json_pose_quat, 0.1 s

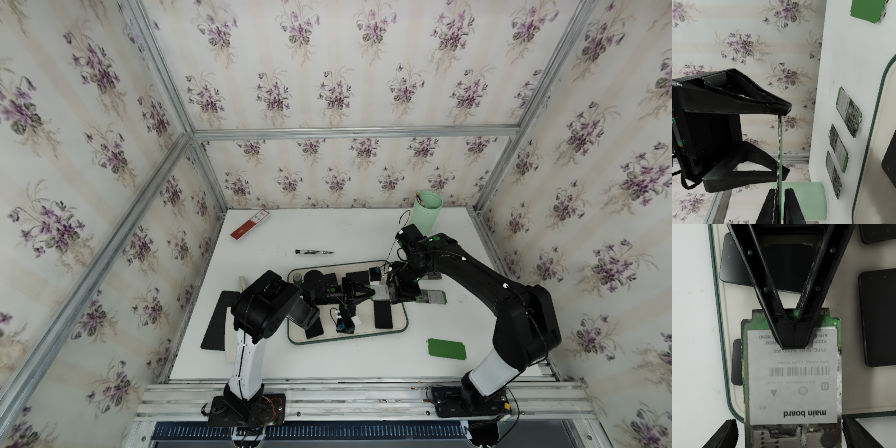R 275 -117 132, -2 38 -93, 100 3 -1, 61. L 275 -52 126, 1 -100 -1, -2 1 -100, 2. Camera -123 60 899, 67 -2 -75, -4 -100 -1
{"right": {"position": [0.275, -0.117, 0.132], "rotation": [0.139, -0.685, -0.703, -0.132], "gripper": 0.061}, "left": {"position": [0.275, -0.052, 0.126], "rotation": [0.004, 0.007, -0.711, 0.703], "gripper": 0.002}}

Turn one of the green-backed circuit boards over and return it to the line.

{"right": {"position": [0.276, -0.118, 0.134], "gripper": 0.052}, "left": {"gripper": 0.000}}
